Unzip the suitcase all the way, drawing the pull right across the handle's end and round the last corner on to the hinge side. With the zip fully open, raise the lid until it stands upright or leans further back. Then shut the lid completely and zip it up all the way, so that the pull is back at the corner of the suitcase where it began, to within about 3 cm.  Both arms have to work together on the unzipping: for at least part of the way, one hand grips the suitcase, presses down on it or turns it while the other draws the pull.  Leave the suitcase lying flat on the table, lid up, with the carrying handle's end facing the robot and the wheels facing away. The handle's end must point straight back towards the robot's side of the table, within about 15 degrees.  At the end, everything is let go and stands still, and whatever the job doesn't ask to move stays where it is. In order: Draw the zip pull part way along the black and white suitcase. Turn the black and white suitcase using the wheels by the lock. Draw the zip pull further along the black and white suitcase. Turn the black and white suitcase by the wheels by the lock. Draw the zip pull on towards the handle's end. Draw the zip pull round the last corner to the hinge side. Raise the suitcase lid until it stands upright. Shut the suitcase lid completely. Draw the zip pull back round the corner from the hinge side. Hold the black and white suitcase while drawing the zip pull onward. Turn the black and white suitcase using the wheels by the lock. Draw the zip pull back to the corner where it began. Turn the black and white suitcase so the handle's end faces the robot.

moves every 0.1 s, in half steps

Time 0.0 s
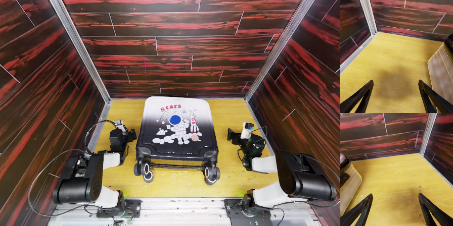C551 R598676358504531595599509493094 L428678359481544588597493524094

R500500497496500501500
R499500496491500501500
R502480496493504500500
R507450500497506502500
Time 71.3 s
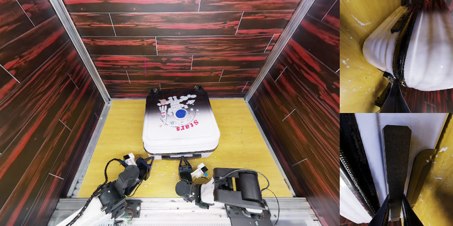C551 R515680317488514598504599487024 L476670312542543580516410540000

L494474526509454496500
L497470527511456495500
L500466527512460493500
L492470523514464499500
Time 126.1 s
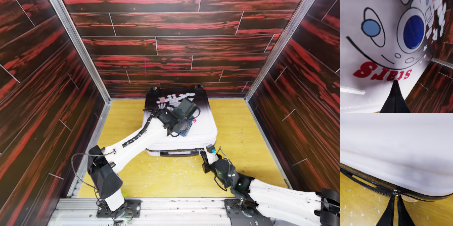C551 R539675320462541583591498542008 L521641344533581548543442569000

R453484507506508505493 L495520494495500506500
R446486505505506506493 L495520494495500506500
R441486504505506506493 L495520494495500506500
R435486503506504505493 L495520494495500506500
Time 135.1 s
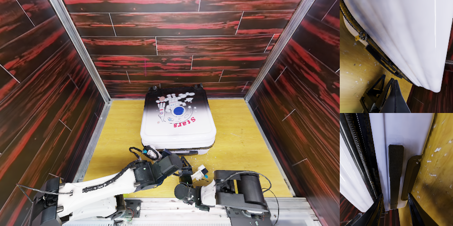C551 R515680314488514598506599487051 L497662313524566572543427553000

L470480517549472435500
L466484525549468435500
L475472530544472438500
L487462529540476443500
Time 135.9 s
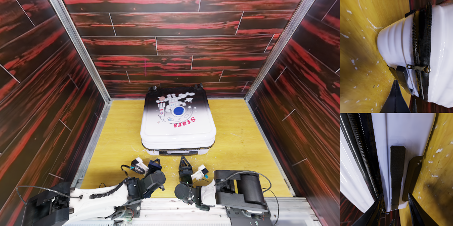C551 R515680314489513599505599488051 L481680313517551585528415545000

L536426518519496461500
L535426517520498463500
L535428517520498463500
L533428515518498464500
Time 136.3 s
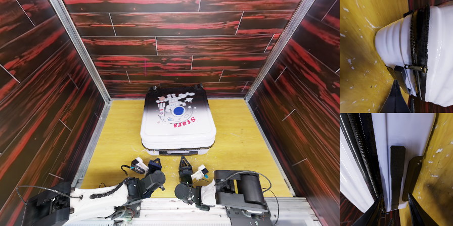C551 R515680314488513598505599488051 L482678313518548586525413543000

L531434515516498468500
L527444513513498473500
L523458511509500479500
L520468507507500482500
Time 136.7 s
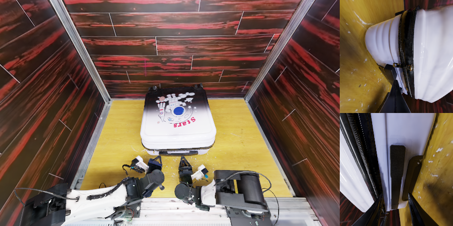C551 R515680314488513598506599487051 L484673315521542588517410539000

L515478504505500489500
L510486503502500493500
L506494501
hold
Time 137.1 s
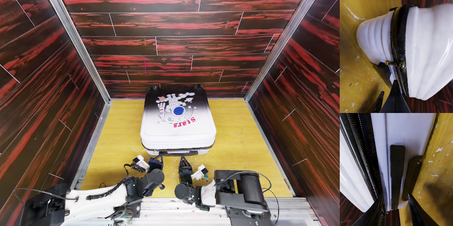C551 R515680314488513598506599487051 L485670315522539589512408537000

L499506498
L499506498
L499506498
L499506498
L499506498
L499504498
L499504498
L499504498
L499504498
R500504507500504500500 L499504498
R502506513500508500500 L499504498
R497504527500510503500 L499504498
R490500537501510504500 L497504500
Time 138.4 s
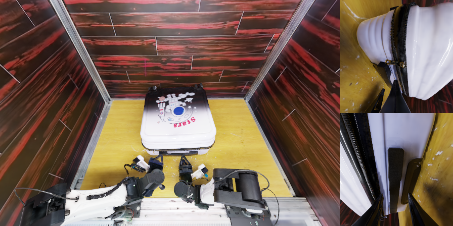C551 R515681316490514599506599487051 L486670315523539589512408537000

R488496538499508506500
R489496535501504504500
R489496523 L498502501
R489498515501500502500 L502500503499500498500
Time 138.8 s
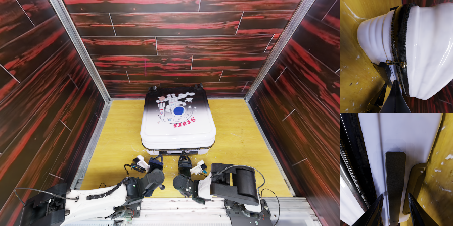C551 R516681322495514599504599487052 L486671315522539589512408538000

R488496507501500502488 L503500510498498497500
R488494504500500503488 L503498518495496494500
R490494503500500503460 L504492529496494491500
R491496501501500502460 L508486534496492488500
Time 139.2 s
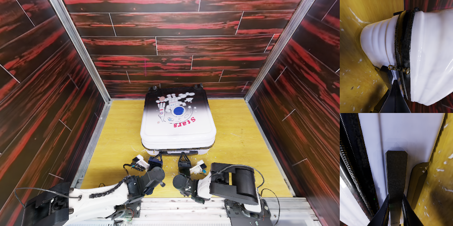C551 R515681323496513599503599487023 L484672317519542589512409540000

R491498501501500502477 L508484529497496490500
R493500500500498497478 L508486521499500491500
R493500500500498497478 L497490512498506494500
R493500500 L489494505499510496500
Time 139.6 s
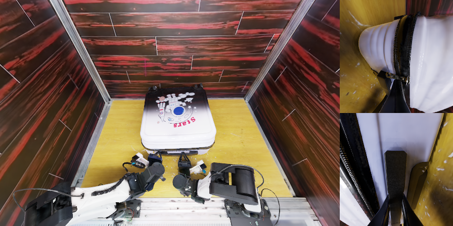C551 R515681323496513599502599487023 L483673320517544588510410542000

R493500500 L474496499498516497500
R494500499 L460500497499518498500
R496500501 L458502496498520501500
L460502497500524503500
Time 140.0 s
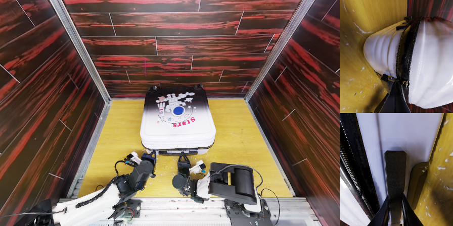C551 R515681323496513599501599487023 L476672320524545586510410543000

L466502498500524503500
L473500497502524503500
L488496497502528503500
L495494496504530502500
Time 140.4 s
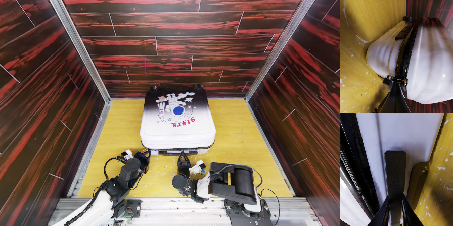C551 R515681323496513599501599488023 L469671321531543585512410542000

L500492497503532500500
L505494496503532500500
L508492497506534501500
L509488499509534499500
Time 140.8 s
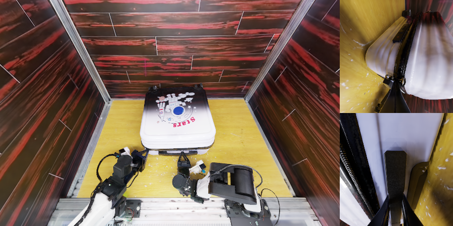C551 R515681323496513599501599488023 L467671322538543582515410541000

L507484500512534499500
L507480500513534498500
L507478502513534498500
L508474504516534498500
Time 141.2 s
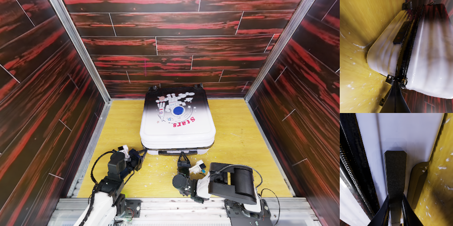C551 R515681323496513599501599487023 L465671322547543577519410539000

L508470507518536497500
L507462510522536496500
L505456514526538496500
L505448516529540496500
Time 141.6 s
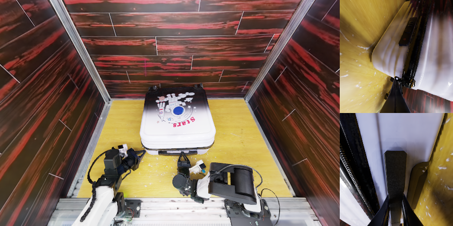C551 R515681323496513599502599487023 L463675322557544569521411540000

L503448518529542496500
L501452519529544496500
L501456519529544496500
L500458517529544496500
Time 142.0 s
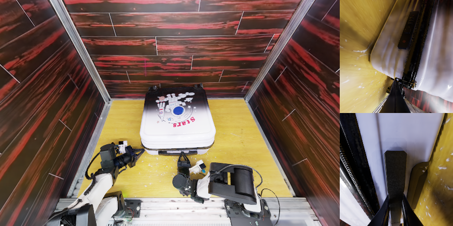C551 R515681323495513599502599487023 L461675325569542559523410536000

L499460516529542496500
L498462514526540496500
L500468510524536495500
L500470507521532495500
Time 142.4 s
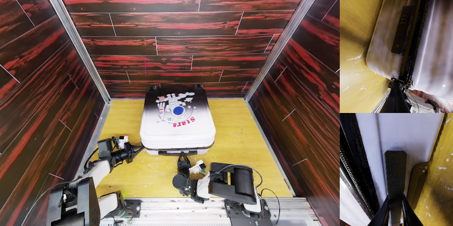C551 R515681323495513599502599487023 L460674327577538551527408529000

L501472504520530493500
L501472504517528493500
L500472507517526493500
L499470508517524493500
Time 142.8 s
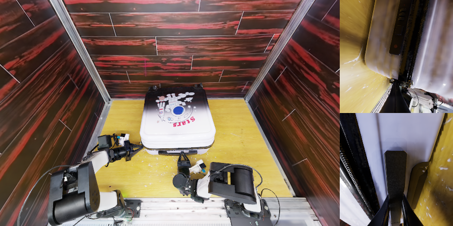C551 R515680323495513599502599487023 L459673328584537541529407525000

L498470511519522491500
L499470513519522491500
L499468516517520490500
L502468516516520488500
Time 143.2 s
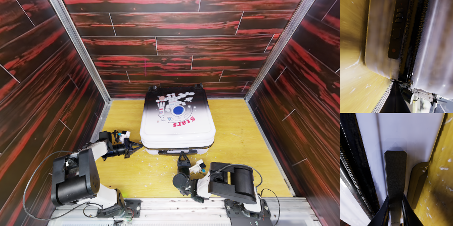C551 R515680324495513599502599487023 L458673330587537533531407521000

L502466523515520487500
L501466529515520484500
L502466543513518483500
L501466552511516482500
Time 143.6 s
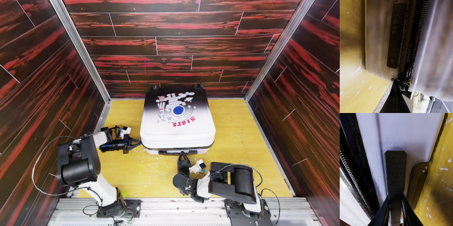C551 R515680324495513599502599487023 L457673335590536525533407517000

L504466564511514482500
L506466572510512480500
L509466577507508480500
R499500496 L507466591510506480500
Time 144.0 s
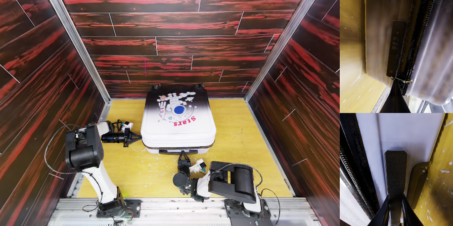C551 R515681325496513599502599487023 L456673345592535517532407518000

R496500491 L505468608518502484500
R496498491 L510470602514500482500
R496498491 L508470596507498482500
R497500492 L506472600506496481500
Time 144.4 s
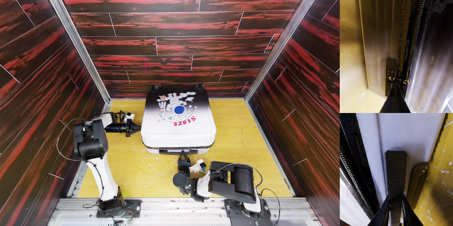C551 R515681324496513599502599487023 L456673360592534517533406511000

R497498492 L505474605504494482500
R497500492 L507474604503492480500
R498500494 L507474604504492482500
R498500497 L506476607505492484500
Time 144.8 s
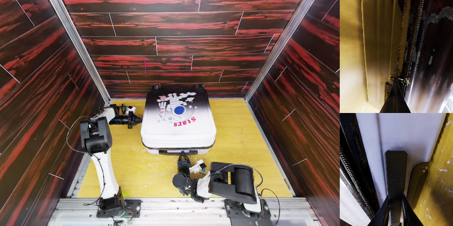C551 R515681324496513599502599487023 L456672375592533520531406513000

L507478604505492484500
L506478600505492484500
L506480590507492485500
L507480581505494486500
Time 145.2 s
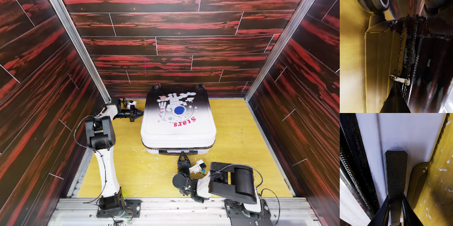C551 R515681324496513599502599487023 L455672387592532524529405514000

L507480564506496488500
L505482554509498489500
L494484532509500491500
L483484517509500491500
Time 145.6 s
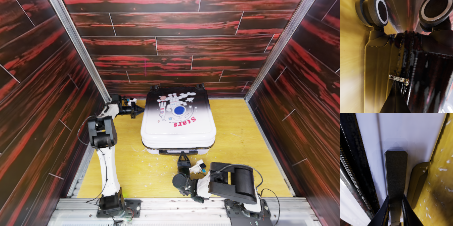C551 R515681323496513599502599487023 L455672395591531528528405515000

L461486508508496494500
L447488499507494492500
L443488500505492494500
L452488498505494494500
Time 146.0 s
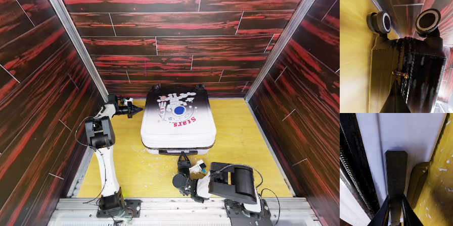C551 R515681323496513599502599487023 L449672396590531531527405515000

L476488498504500492500
L495488496504502492500
L502486499507504492500
L503488498507504492500
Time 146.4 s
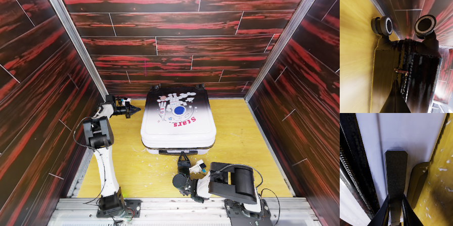C551 R515681323496513599502599487023 L446672396589531533527405515000

L503488498506504491500
L503488498506504491500
L503490498505504494500
L502492499504502495500
hold
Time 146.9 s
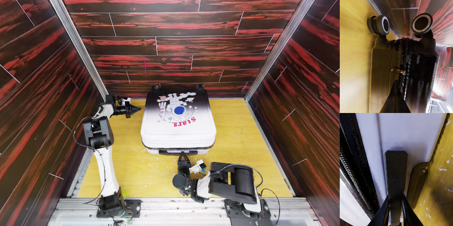C551 R515681323496513599502599487023 L447670396590528533525404513000

hold
hold
hold
L499504498
L499504498
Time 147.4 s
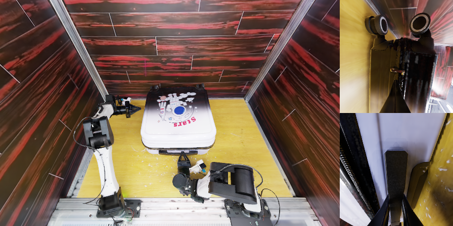C551 R515681323496513599502599487023 L447670396591527533524404512000

hold
hold
hold
hold
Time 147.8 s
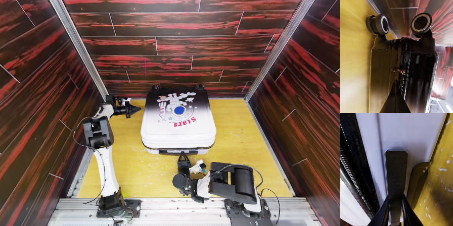C551 R515681323496513599502599487023 L447670396591527532524404513000

R505500494498498501490
R508498487500494503490
R518498477501490504490 L498500504
R522498469500486507490 L498500504
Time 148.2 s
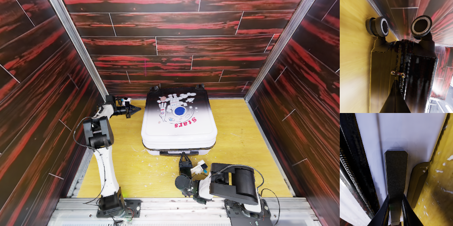C551 R517681322493513599503599487023 L447670396591527532524404513000

R526500464499482506490 L501502512499496506500
R526502461499480506490 L501502519500494510500
R524504465500480503490 L507502537499486516514
R519504471500482503490 L515498551497478522511
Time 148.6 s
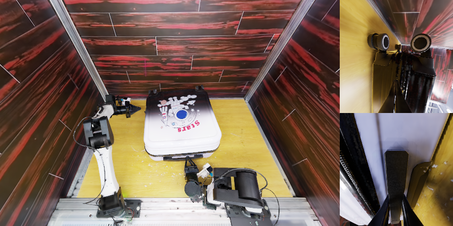C551 R522680316485512598504599488023 L446673398589530535526405517007

R511506482498486501490 L523480572498468521540
R506506488498490501490 L536448593505464521533
R502508493497494500490 L536414593516466508540
R499510496 L528396589525472494536
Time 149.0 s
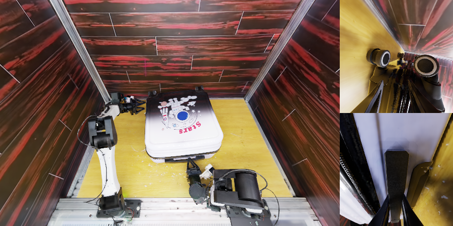C551 R524680314482512598504599489023 L453672407582536544529407523062

R494508499 L515398568529480482538
R490506503496496498490 L511408552530488476521
R486504505 L513422535526496474508
R483502507 L522426526527504473500
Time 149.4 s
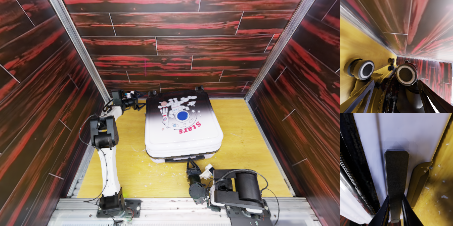C551 R524680314482512598504599488023 L454665414582525552518403518091

R485502506497496500490 L529444519522510476500
R485502506 L529472513516512478500
R486502505 L525500511507510485500
R486502505 L524504512506506491500
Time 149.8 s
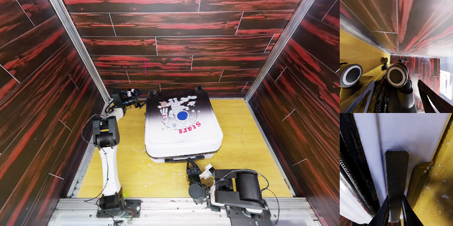C551 R523680314482512598504599488023 L456660415586512550507401511091

R486502505 L518492511508504497500
R486502505 L514480512512502499500
R488502507 L511478512513500501500
R489502505 L510484510511500502500
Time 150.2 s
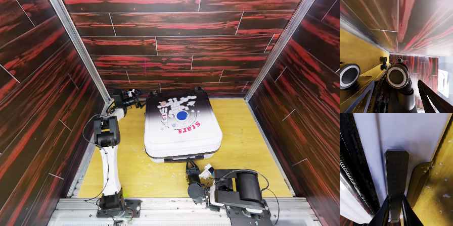C551 R522680314481513597505599488024 L457660416587510548505401512091

R494502505 L508488511508500501500
R495502504 L510490510508500501500
R497502502 L509492509508498501500
L505498506
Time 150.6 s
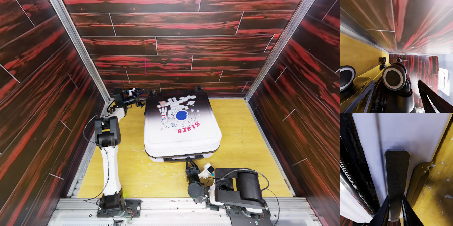C551 R522681315481513597505599488024 L458658416587509548505401509091

L501502504
L496504505
L495504504
L495504504
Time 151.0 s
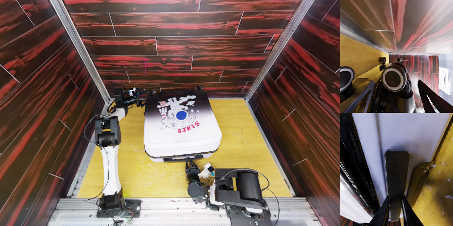C551 R522681315480513597505599487024 L459658416587508548505400507091

L497502502
hold
hold
hold
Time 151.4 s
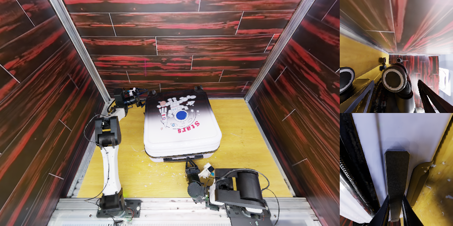C551 R522681315480513597505599487024 L459658417587508549505400507091

hold
L505504504498500501500
L511508509497498502500
L523508518495496504500
L535506524495498504500
L539500523
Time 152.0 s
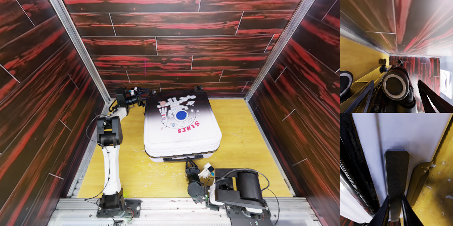C551 R522681315480513597505599487024 L462659419586510550506401509091

L537498520
L525500514
L513500511500500503500
L505500506501500502460
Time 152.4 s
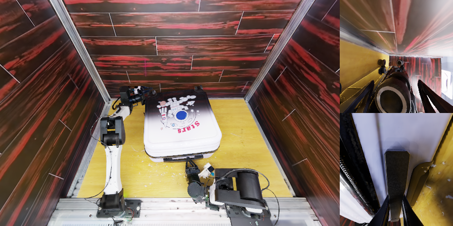C551 R522681315480513597505599487024 L466659421586510549506401509082

L501500502501500502460
L500500500501500502460
L505496496501502502460
L508498497501502502460
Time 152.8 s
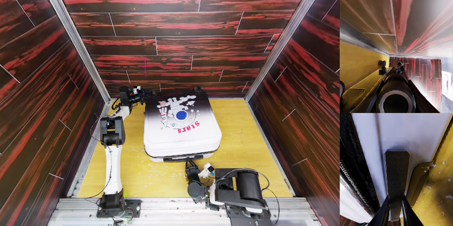C551 R522681315480513597505599487024 L465659422586510551507401509053

L506498498501502502460
L506498498500502500460
L506498498
L506498498
L506498498
L506498498
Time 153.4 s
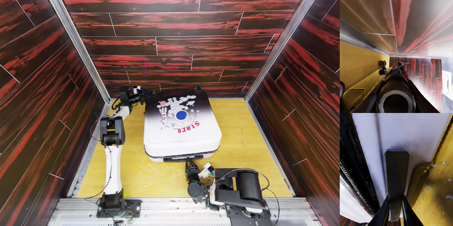C551 R522681315480513597505599487024 L465659422586510551507401509053

L506498498
L505498496
L505498496
L505498496
L505498496
L505498496
L505498496
L505498496
R511502505501506502490 L497496492503504500490
R521502509500510500490 L488494487503506500490
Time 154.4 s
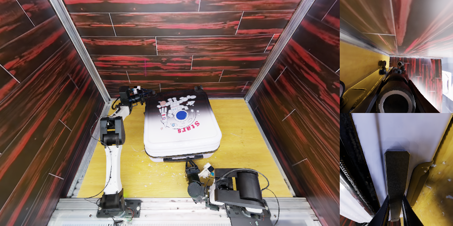C551 R522681315480513597505599488024 L465659422586511551507401509053

R529502513498514501490 L477494479503506500490
R539502516498516501490 L468494474506506501490
R543504518498516501490 L457494465506508501490
R550504521496518501490 L450494455503510500490
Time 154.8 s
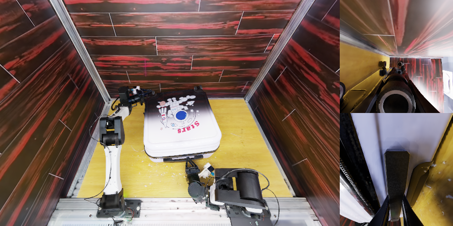C551 R522681315479513597505599487024 L464659422585510552507401507053

R559502526496520501490 L447494445500512500490
R566502529496522501490 L444492437500512500490
R578502535497526500490 L440492425499514498490
R588502540499530498490 L443492418500518497490
